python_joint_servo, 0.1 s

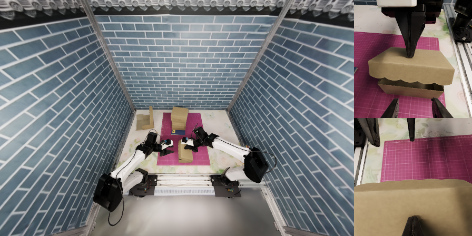R joints 39 83 54 -30 -35 -39, 202 -16 128, -3 71 -70, 100 -1 -6, 1. L joints -22 58 32 -21 52 41, 183 94 151, 10 -89 -45, -99 -11 1, 41. Camera -123 62 884, 64 -1 -76, 0 -100 1
right.servo_j([0.688, 1.447, 0.935, -0.522, -0.607, -0.680])
right.gripper.move(0.001)
left.servo_j([-0.376, 1.020, 0.551, -0.368, 0.914, 0.717])
left.gripper.move(0.041)

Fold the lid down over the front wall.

right.servo_j([0.700, 1.470, 0.821, -0.251, -0.640, -0.640])
right.gripper.move(0.000)
left.gripper.move(0.040)
